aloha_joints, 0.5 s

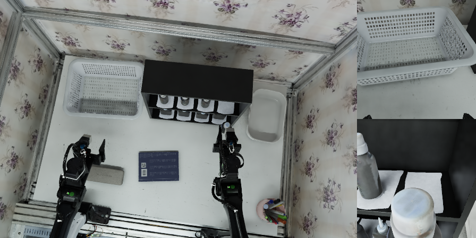R joints 13 80 50 17 4 0, 436 -203 259, 96 17 -20, 18 -98 1, 35. L joints 0 43 30 -11 1 0, 297 301 195, 91 0 -42, 0 -100 0, 74. Camera 157 -62 1481, 22 4 -97, 20 -98 1
[0.003, 0.757, 0.515, -0.197, 0.016, -0.007, 0.78, 0.229, 1.404, 0.876, 0.302, 0.070, 0.007, 0.36]

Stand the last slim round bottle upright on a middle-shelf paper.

[0.003, 0.757, 0.515, -0.197, 0.016, -0.007, 0.78, 0.273, 1.440, 0.981, 0.221, 0.190, 0.044, 0.32]
